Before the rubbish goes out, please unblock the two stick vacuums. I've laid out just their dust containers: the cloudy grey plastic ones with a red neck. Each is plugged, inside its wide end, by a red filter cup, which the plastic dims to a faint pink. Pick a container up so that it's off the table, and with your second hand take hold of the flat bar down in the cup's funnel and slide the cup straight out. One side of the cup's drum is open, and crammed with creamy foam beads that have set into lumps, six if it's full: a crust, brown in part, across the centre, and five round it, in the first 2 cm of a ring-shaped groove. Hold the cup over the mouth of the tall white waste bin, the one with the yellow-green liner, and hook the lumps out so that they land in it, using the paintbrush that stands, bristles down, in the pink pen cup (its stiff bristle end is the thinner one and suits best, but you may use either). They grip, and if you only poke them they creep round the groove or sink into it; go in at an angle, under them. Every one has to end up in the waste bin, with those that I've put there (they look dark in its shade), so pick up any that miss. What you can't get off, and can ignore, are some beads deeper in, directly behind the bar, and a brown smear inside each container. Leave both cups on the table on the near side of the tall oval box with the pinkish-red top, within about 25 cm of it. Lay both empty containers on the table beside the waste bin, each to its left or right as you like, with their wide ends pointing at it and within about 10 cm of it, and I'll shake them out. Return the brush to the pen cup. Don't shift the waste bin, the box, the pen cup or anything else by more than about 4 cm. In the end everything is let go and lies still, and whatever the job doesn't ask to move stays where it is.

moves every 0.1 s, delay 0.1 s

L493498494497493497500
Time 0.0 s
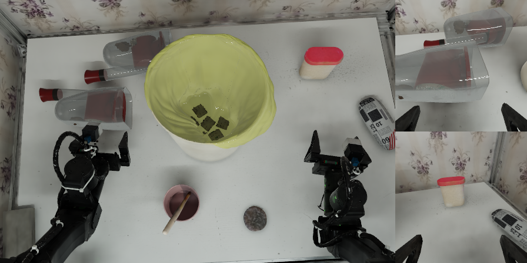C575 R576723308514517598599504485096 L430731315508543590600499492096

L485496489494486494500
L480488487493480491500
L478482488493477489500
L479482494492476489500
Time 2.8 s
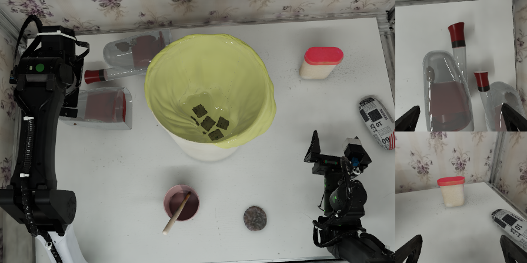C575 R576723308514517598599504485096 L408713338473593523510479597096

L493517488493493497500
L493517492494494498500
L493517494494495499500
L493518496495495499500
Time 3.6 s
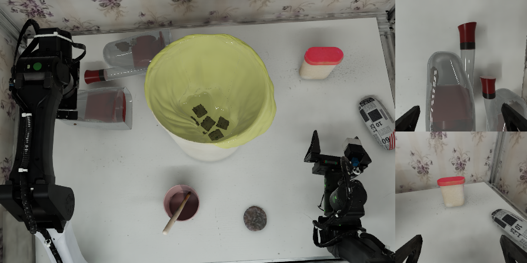C575 R576723308514517598599504485096 L406717337475595519502481598096

L496512493495498500500
L496511493494498500500
L496511492494498500500
L497508494495498500500
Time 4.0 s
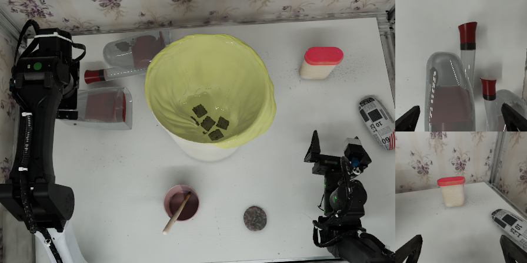C575 R576723308514517598599504485096 L405718337475595518501482598096

L497504495497498500500
L499500497
L499497498
L500497500
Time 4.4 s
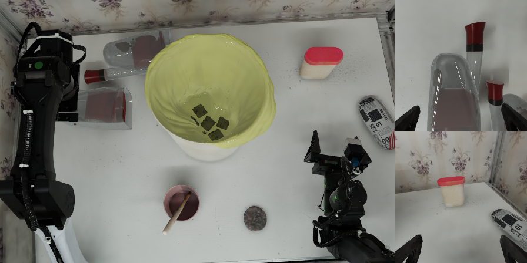C575 R576723308514517598599504485096 L405720336475596514500485599096

L500498500
L500498501
hold
hold
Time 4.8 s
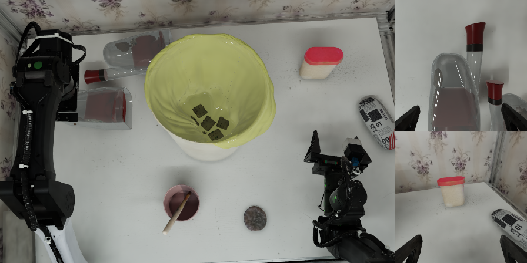C575 R576723308514517598599504485096 L405720336475596514499485599096

L497507501500502500500
L494515501499503500500
L492525499495503500500
L492526498494503500500
L495522500495503500500
L497524499494503499500
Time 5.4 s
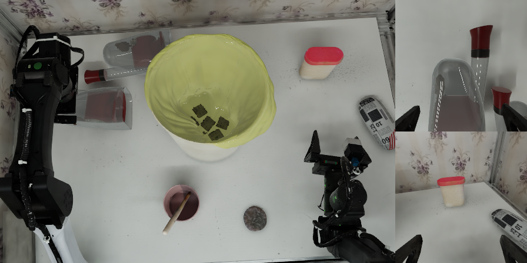C575 R576723308514517598599504485096 L402725335475596511499489599096

L497524499494503499500
L497523499494503499500
L498520499495503499500
L499514500497503499500
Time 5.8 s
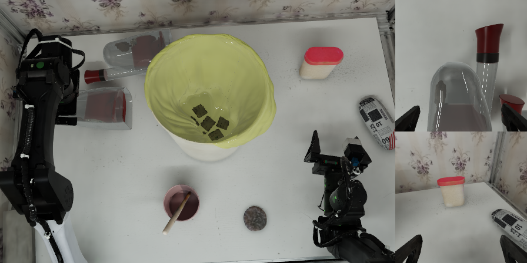C575 R576723308514517598599504485096 L401731335476597506499494600096

L500512500497502499500
L500512500497502499500
L499514500497502499500
L498514501497502499500
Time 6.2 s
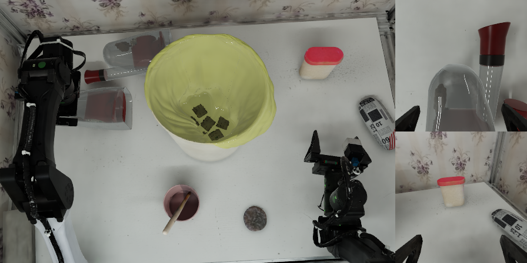C575 R576723308514517598599504485096 L400734335476597504499496600096

L499510501498502499500
L500507501
L501505502
L501503502
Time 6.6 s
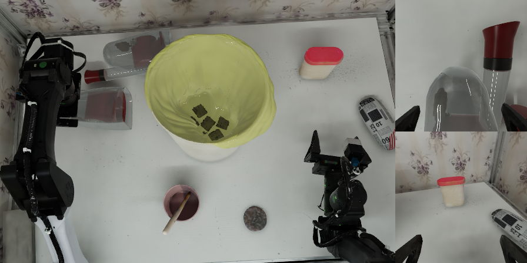C575 R576723308514517598599504485096 L400736334476597502499498600096

L501503502
L501503502
L501503501
L501502501
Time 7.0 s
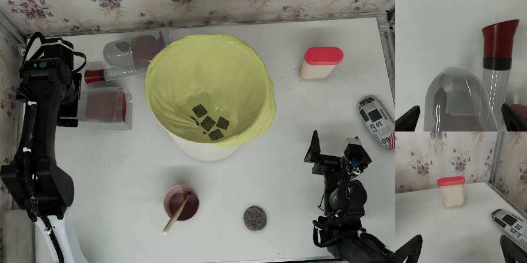C575 R576723308514517598599504485096 L400736334477597502500498600096

hold
hold
L500501500500500500460
L500501500500500500460
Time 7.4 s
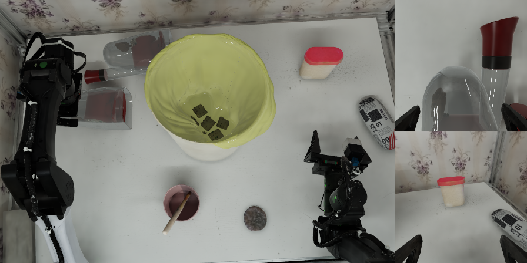C575 R576723308514517598599504485096 L400737335477597502501498600088

L499501500500500500460
L499501501500500500460
L500501501500500500460
L500501500
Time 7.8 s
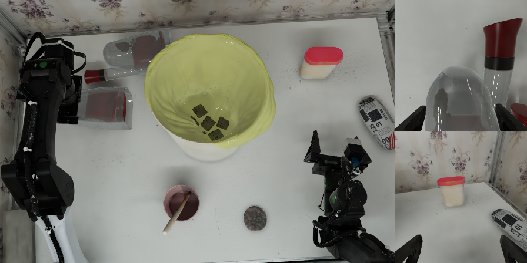C575 R576723308514517598599504485096 L400737335477597502501499600081

L500500501
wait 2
R488495495500498493488 L501491491
R477491490501496487488 L502481481
R466487484502493483486 L503471471
R465487481502494481492 L505462461
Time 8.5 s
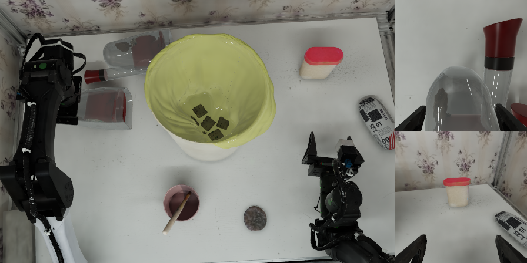C575 R570722306510515598599498490083 L400737334477597502501498600081

R471488483502495482500 L505456460499501500490
R472489482502495482494 L505450459501506499490
R472492480501495482494 L504446460503511497490
R473495480501496483500 L504449462504513496490
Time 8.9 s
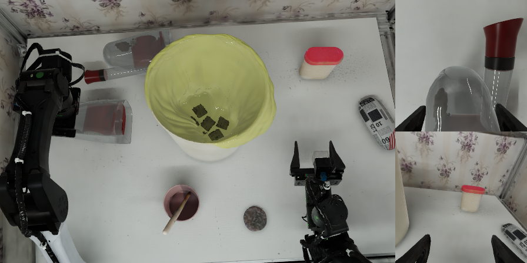C575 R558717301502509600598482500073 L401732323478597498504503600081

R473496480501496483494 L502454460505515495490
R474497480501496482494 L502461457505516495490
R475497480501495483500 L502467456504517495490
R476496480502495483494 L503468457505517495490
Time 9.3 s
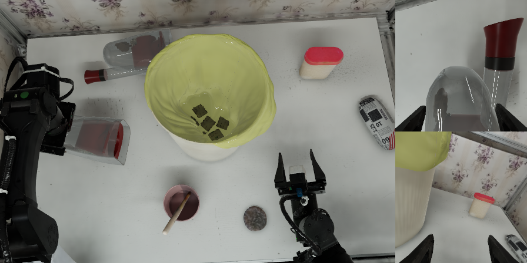C575 R546714294492505600594468509066 L401724310482598500516503599081

R476498480501495483494 L503470458506516495490
R475499479501495483500 L503472455506516495490
R475498478502495483494 L504474453506517495490
R475499478502495482494 L505477453507517495490
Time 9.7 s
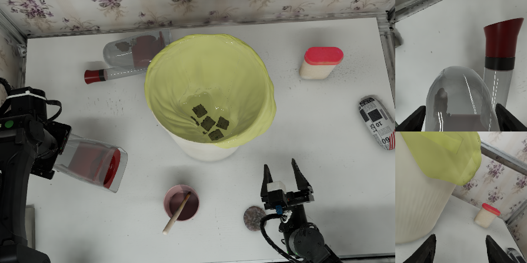C575 R536711288482502598588455517060 L400720297487599504530501595081

R476499478502495482500 L505480454507517496490
R479499480503495483494 L505482454507516496490
R480498481503495485494 L505484454507515496490
R480497482503496486500 L505486453507514496490
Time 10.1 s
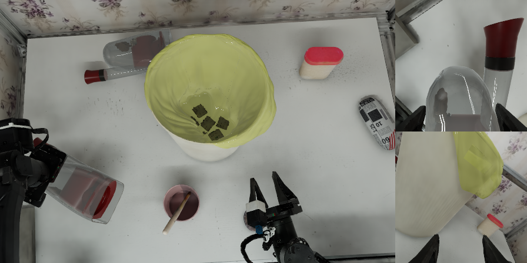C575 R526709280472501596578441523051 L400717282491599509543496590081

R485497486503497489500 L506488462505512497490
R492496492502499492500 L507490473504509498490
R497495497502501495500 L508492483503507498490
R486492490503498493492 L508495489502505498490
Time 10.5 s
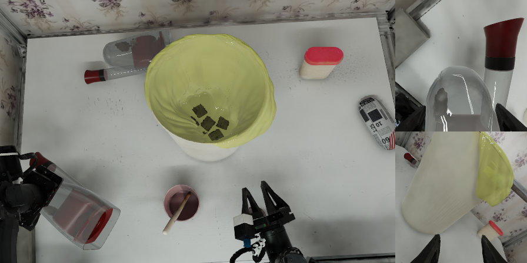C575 R521710275467502594569432525050 L400715272493599513551493586081

R475490482505494490493 L506494492503503498490
R470489479505492489500 L506493494503502498490
R470491479506492487492 L506493494503501498490
R469494479506493486492 L506493494503501499490
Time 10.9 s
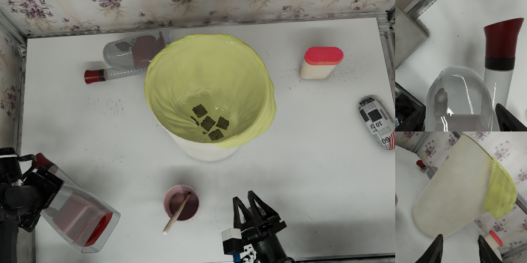C575 R514707269459500591562427528041 L400715271494599513553492585081

R468495479506493486500 L506493494503500499490
R466495479506493487493 L505494494
R465494479507493487493 L504497495
R465495479507492487500 L503500497
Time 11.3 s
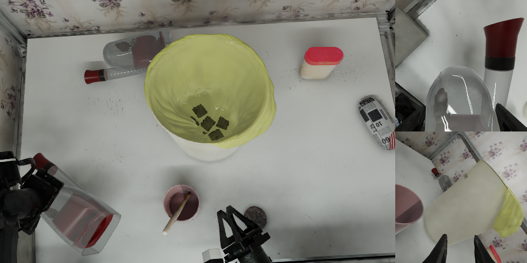C575 R501707260447502585546416530029 L401713270495599516553489584081

R464496480507492487500 L502501499
R463496481507492488500
R462498481507492487500
R461501481508492486500
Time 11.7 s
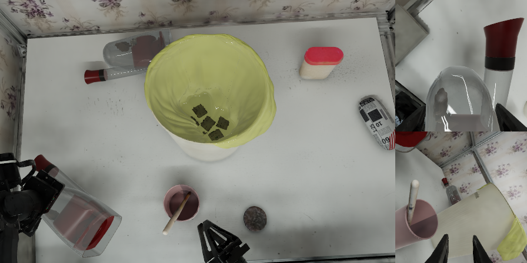C575 R491706254440503580533410528029 L402713270495599515553490584081

R460503480508491485500
R462505481508491485500
R461505481508490485500
R460506481509489484500
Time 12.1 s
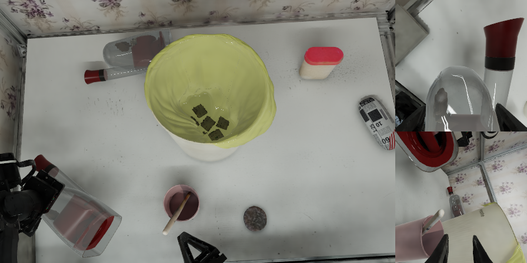C575 R479707248434505575519405523029 L402713270495599515553490584081

R462506482508490485500
R460508482509489484500
R458510481509489483500
R461510483509489484500
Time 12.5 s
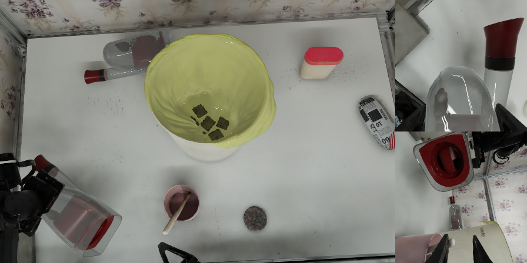C575 R467708243428508569505402517029 L402713270495599515553490584081

R460511485508489485500
R460512488508489486500
R459513490508490486500
R471511492506492489500
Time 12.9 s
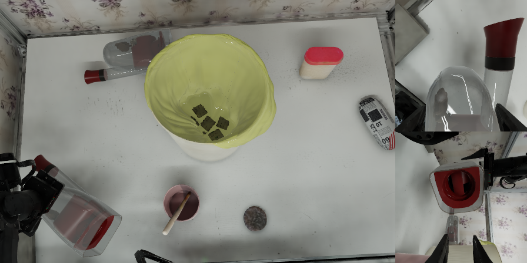C575 R455710239423512562492401508029 L402713270495599515552490584081

R478509499504495492500
R482507504502497495500
R481506506501498497500
R483506509
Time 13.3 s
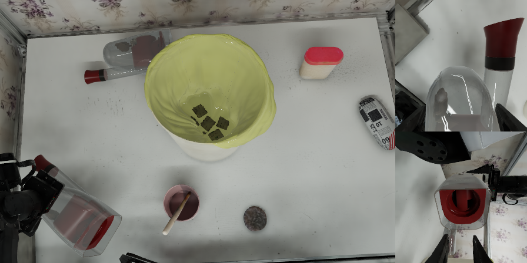C575 R447712238420514559486401504029 L402713270495599515552490584081

R486506508
R488505507
R489505506
R490504506
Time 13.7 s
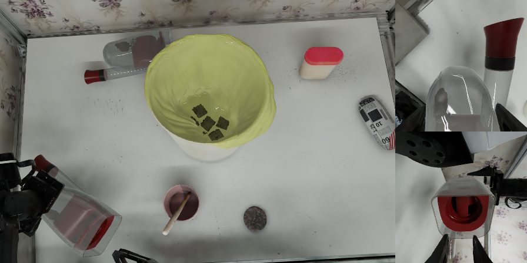C575 R444713240420514558485401504029 L402713270495599515552490584081

R490504506
R491505505
R493505504
R495506503
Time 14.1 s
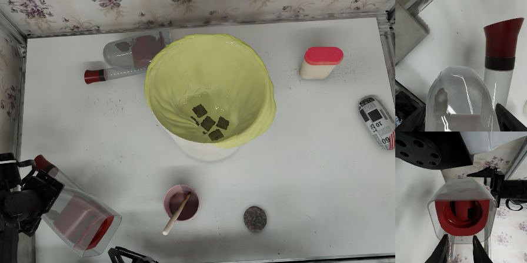C575 R441713241420514558485401504029 L402713270495599515552490584081

R497505502
R497504502
R497504502
R497504502
R498503502
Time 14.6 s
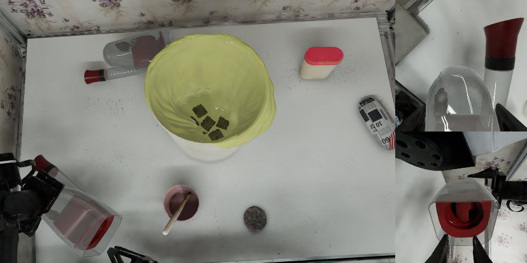C575 R440713242420515558485401504029 L402713270495599515552490585081

R499503501
hold
hold
hold
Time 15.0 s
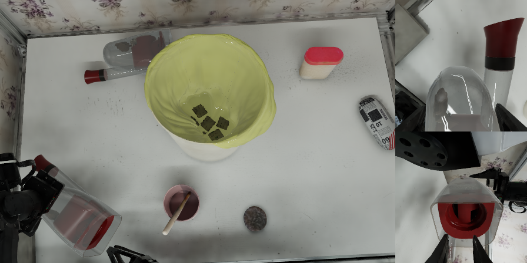C575 R440714242420516558483401504029 L402713270495599515552490585081

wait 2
R501490502500499498500 L501496505501497499490
R502480503501499495500 L503492510501494497490
R504465507501498496500 L505487516502493497490
R506449508501497498500 L507485519502492496490
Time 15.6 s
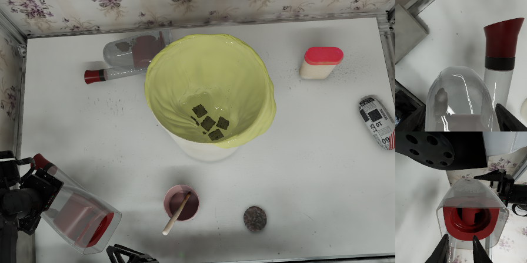C575 R440714243421519558479402503029 L402712271495599515550489586081

R506448507501496501500 L508488515502493496490
R508451510501494500500 L508488514501493495490
R509459513502493497500 L509488514501493495490
R509468513501493496500 L508489513501494495490
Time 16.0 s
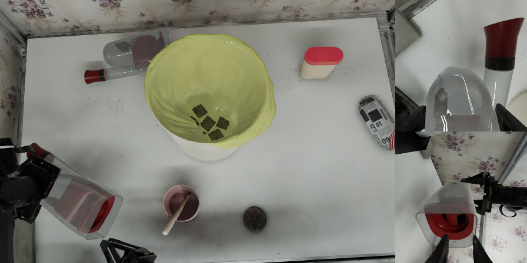C575 R441700247419519555479402502029 L402708277496598517544486589081

R511467518502491497500 L509488514502493495490
R513468521503488498500 L509487515502493495490
R512473518503489498500 L509489514502494495490
R513477520504488499500 L510489514501494495490
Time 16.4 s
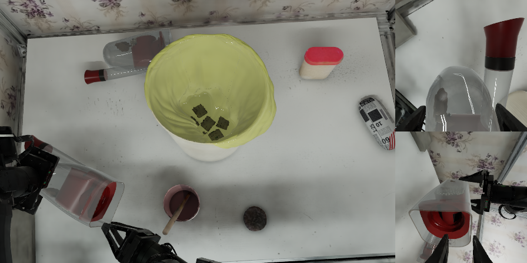C575 R443694257417522551474403499029 L404704282497598519539484591081

R512482520504486499500 L510488515501493495490
R510485516504487500500 L510489514502494495490
R512488518504490500500 L509490512502494495490
R509489511504491500500 L508492509502495496490
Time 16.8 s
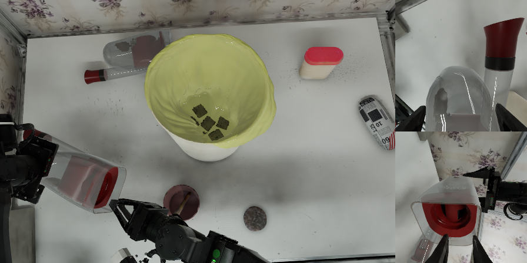C575 R447692268414523545471404495029 L405700287498598520533481593081

R508490509503492501500 L508492510502496496490
R507492508503494501500 L508494509502497496490
R506493507502495501500 L507495508501498496490
R505494505502496501500 L506495506501499496490
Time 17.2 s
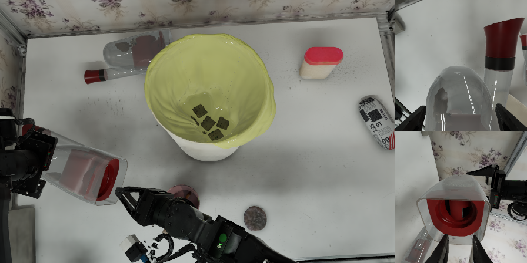C575 R450692273412524541471405492029 L406698290499598522529480593081

R504495503502496501500 L506496506501499497490
R503495504502497501500 L507496505501499497490
R503496504 L507496505501499497490
R502497503 L506496505502499497490
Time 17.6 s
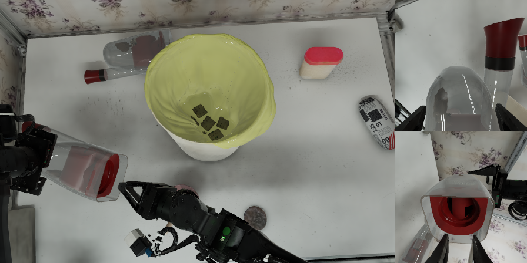C575 R451692275411524539471405491029 L406697291499598522528479594081

R501497503 L505497504502499497490
R501498502 L505497504502500497490
R500498501 L505497504502500497490
R500496500 L505497504502500497490
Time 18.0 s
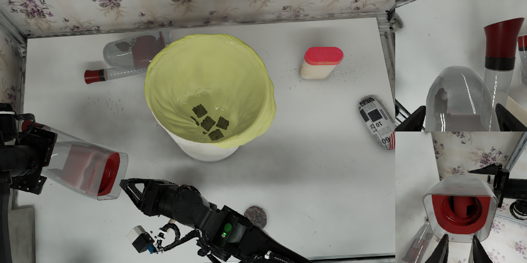C575 R452693277411524539470405490029 L406697291499598522527479594081

R499496499 L505498504
R499496499 L505498503
R500496499 L505498503
R500497500 L504499503
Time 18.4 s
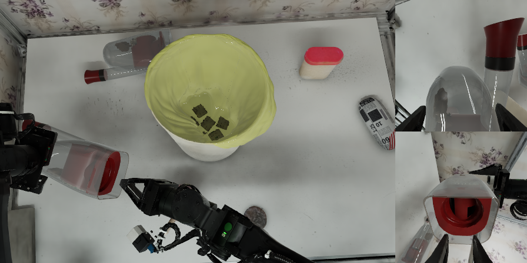C575 R452692277411523538471405490029 L407697292501597522527478594081

R500498500 L502499502
L501500502
hold
hold
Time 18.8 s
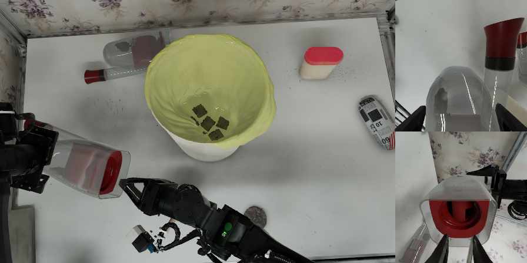C575 R451691277410522538472405489029 L408696292502597523527477594081

hold
hold
hold
hold
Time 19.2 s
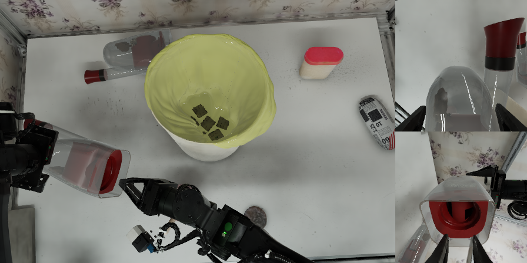C575 R451691277410522538472405489029 L408696292502597524526477594081

hold
R496501503501499501500
R491501507502499504500
R484506510502500503500
R480509512501500501500
R476502512
